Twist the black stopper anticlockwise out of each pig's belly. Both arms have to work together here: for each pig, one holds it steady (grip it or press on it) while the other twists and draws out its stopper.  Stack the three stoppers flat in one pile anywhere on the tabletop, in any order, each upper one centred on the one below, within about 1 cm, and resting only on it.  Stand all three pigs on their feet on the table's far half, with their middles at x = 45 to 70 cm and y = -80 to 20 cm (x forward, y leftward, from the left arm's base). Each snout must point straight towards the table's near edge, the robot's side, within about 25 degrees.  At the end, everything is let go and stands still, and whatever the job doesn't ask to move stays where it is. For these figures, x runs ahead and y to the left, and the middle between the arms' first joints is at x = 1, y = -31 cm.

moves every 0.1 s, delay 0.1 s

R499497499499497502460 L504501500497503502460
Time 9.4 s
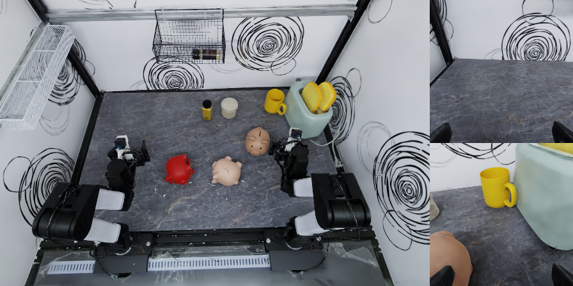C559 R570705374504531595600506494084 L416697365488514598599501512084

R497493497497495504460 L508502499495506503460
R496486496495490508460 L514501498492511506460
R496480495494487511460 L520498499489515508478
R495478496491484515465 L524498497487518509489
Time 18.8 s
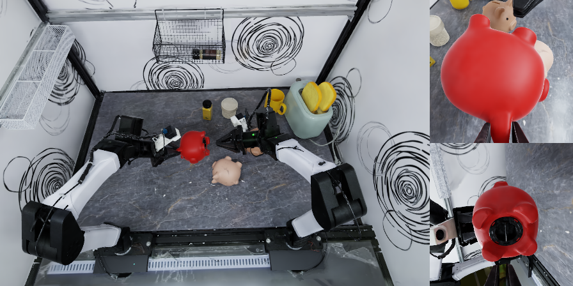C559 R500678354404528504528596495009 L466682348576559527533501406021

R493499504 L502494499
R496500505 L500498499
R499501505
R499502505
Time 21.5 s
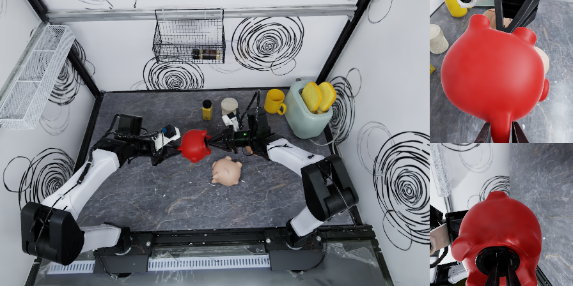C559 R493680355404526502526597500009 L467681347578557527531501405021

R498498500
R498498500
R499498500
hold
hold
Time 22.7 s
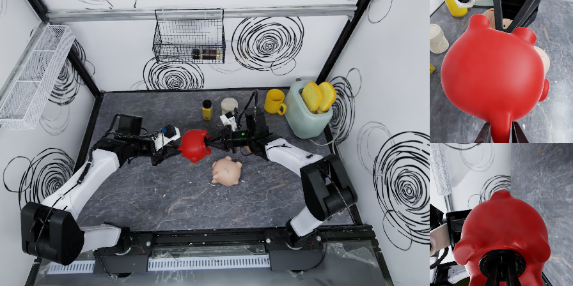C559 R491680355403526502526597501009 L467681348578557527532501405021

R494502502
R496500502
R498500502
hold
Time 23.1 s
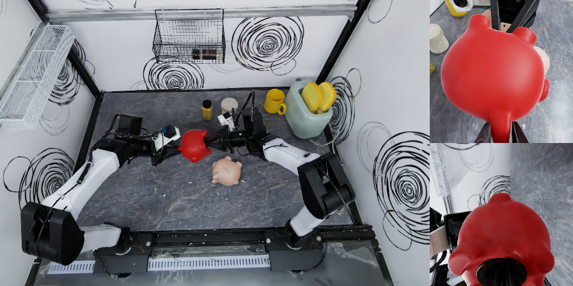C559 R489680356403526502526597500009 L467681348578557527532501405021

hold
hold
R499500501500500500491
R500500501500500500491
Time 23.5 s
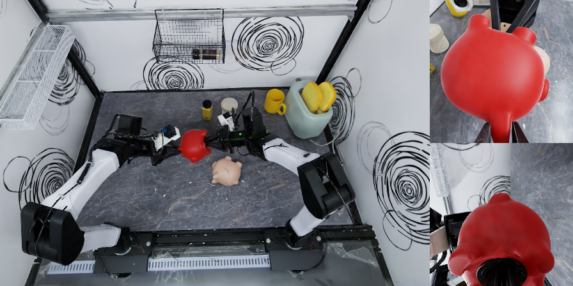C559 R489680356403526502526597500001 L467681348577557527532502405021

hold
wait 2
R500499500520495499500
R500499500539490498500
R500499500557485497500
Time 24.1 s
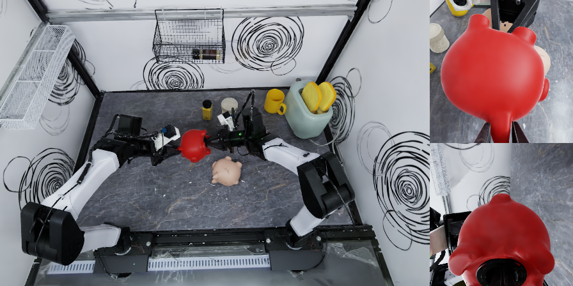C559 R489680356403526502526596512001 L467681348577557527532502405021

R500499500568483496500
R500499500573481496500
R500499500576481496500
R500499500571482496500
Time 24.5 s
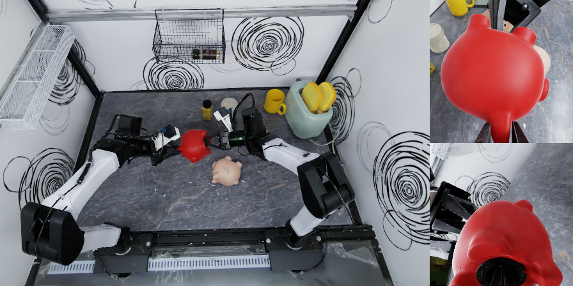C559 R489681356403526502520567571001 L467681348577557527532502405021

R500499500564484496500
R500499500552487497500
R500499500542490498500
R500499500532492498500
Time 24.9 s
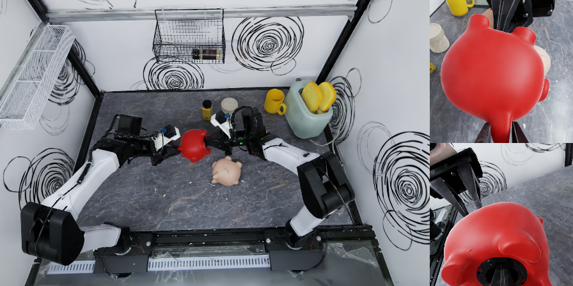C559 R489681356403526502508521597001 L467681348577557527532502405021

R500499500526494499500
R500499500522495499500
R500499500520495499500
R500500499519495499500
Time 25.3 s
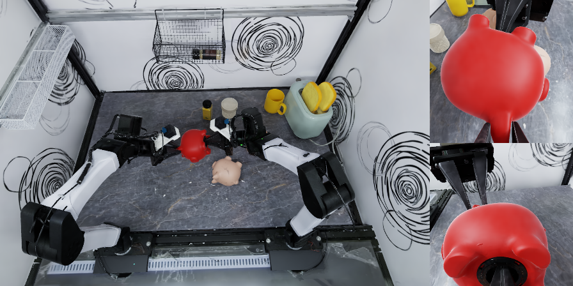C559 R489681356403526502502500600001 L467681348577557527532502405021

R500500499518496499500
R500499500518496499500
R500500500518496499500
R500499500518496499500
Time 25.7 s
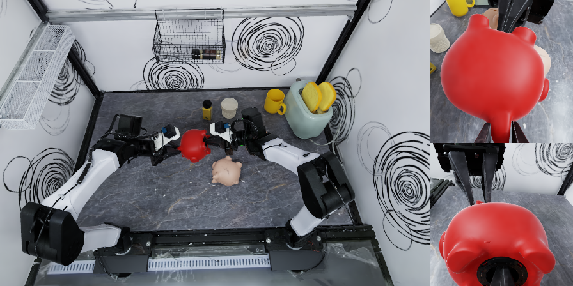C559 R489681356403526502499486599001 L467681348577557527532502405021

R500500500500500500500
R500500500500500500500
hold
hold
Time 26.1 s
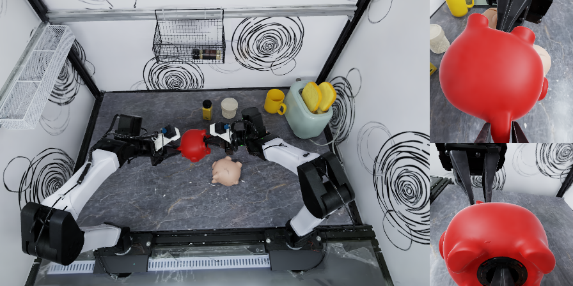C559 R489681356403526503499485599001 L467681348577557527532503405021

R502500499499500500500
R504499499497501500500
R508498499497501500500
R511497499
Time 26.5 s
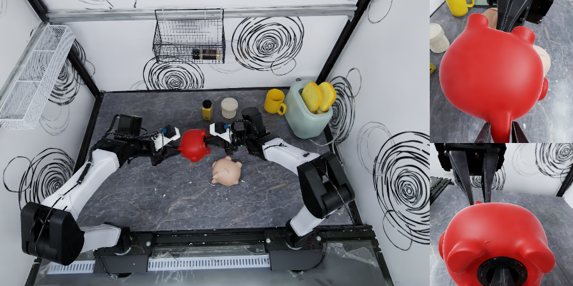C559 R489681356403526503499486599001 L467681348577557527532501405021

R516496497
R521495496
R524494497 L495499504501499505490
R526494498 L487500508501498510490
